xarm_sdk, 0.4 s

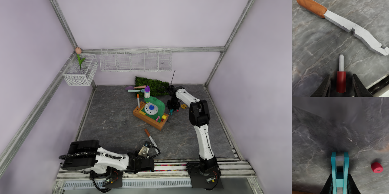R 439 -170 18, -4 1 -100, -31 -95 0, 21. L 93 63 16, 53 -31 -79, -49 -87 1, 34. Camera -113 59 888, 63 -1 -78, -2 -100 0
right.set_servo_cartesian([438.6, -169.8, 18.5, 179.9, 2.2, -17.9])
right.set_gripper_position(193)
left.set_servo_cartesian([93.4, 63.3, 16.1, 179.5, -37.9, -29.3])
left.set_gripper_position(316)

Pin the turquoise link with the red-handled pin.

right.set_servo_cartesian([438.8, -169.8, 18.6, 179.9, 2.2, -17.9])
right.set_gripper_position(131)
left.set_servo_cartesian([93.0, 63.1, 15.4, 179.5, -37.7, -29.4])
left.set_gripper_position(265)
